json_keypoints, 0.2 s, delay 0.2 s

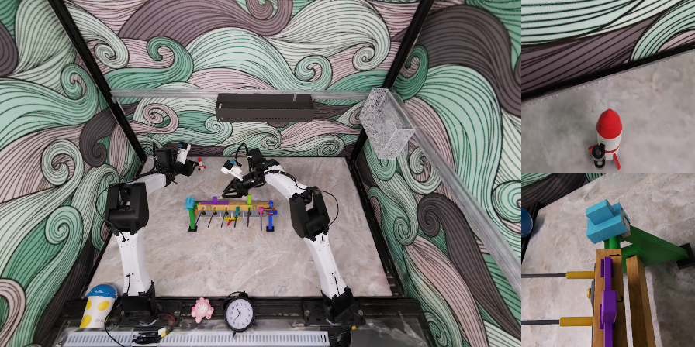R 398 80 153, -23 87 -43, 88 0 -48, 35. L 613 268 105, 80 -34 -50, -38 -92 1, 42. Camera -134 -53 896, 65 -1 -76, 0 -100 1
{"right": {"points": [425.3, -24.9, 204.4, 373.6, 80.2, 166.5, 421.8, 80.0, 140.0]}, "left": {"points": [517.1, 308.9, 165.5, 601.0, 239.9, 105.9, 624.6, 297.0, 104.9]}}

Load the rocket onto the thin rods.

{"right": {"points": [425.2, -24.9, 204.5, 373.0, 80.2, 166.9, 422.2, 80.0, 139.9]}, "left": {"points": [543.7, 295.0, 139.3, 627.9, 227.6, 78.1, 651.1, 285.4, 78.1]}}
